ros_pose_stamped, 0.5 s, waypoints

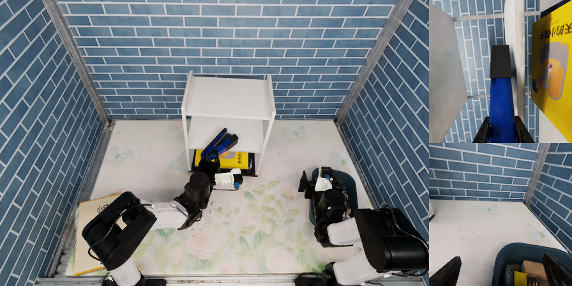R 355 -337 116, 97 -20 -14, -18 -97 14, 93. L 387 52 199, 97 -26 -2, 0 6 -100, 26. Camera -127 63 890, 64 -2 -77, -1 -100 1
right_pose: {position: {x: 0.3548, y: -0.3365, z: 0.1162}, orientation: {x: 0.756, y: -0.022, z: 0.644, w: 0.115}}
right_gripper: {position: 0.0926}
left_pose: {position: {x: 0.3875, y: 0.0515, z: 0.1987}, orientation: {x: -0.417, y: 0.579, z: -0.542, w: 0.443}}
left_gripper: {position: 0.0261}

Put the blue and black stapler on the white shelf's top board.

right_pose: {position: {x: 0.3548, y: -0.3365, z: 0.1163}, orientation: {x: 0.756, y: -0.022, z: 0.644, w: 0.115}}
left_pose: {position: {x: 0.2788, y: 0.0779, z: 0.2664}, orientation: {x: -0.599, y: 0.473, z: -0.597, w: 0.247}}
left_gripper: {position: 0.0000}
